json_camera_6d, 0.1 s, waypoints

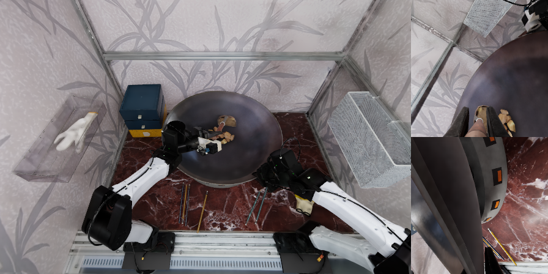R 206 159 777, -45 12 88, 36 93 5, 6. L 53 -2 739, 92 -22 33, 12 94 30, 19. Camera 881, -1 -60 -80
{"right": {"position": [0.206, 0.159, 0.777], "rotation": [0.814, -0.345, 0.467, 0.363, 0.930, 0.055], "gripper": 0.006}, "left": {"position": [0.053, -0.002, 0.739], "rotation": [0.379, 0.240, -0.894, 0.121, 0.945, 0.304], "gripper": 0.019}}

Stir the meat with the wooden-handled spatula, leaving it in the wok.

{"right": {"position": [0.206, 0.159, 0.777], "rotation": [0.815, -0.347, 0.464, 0.366, 0.929, 0.052], "gripper": 0.000}, "left": {"position": [0.047, 0.036, 0.737], "rotation": [0.391, 0.143, -0.909, 0.092, 0.977, 0.193], "gripper": 0.000}}
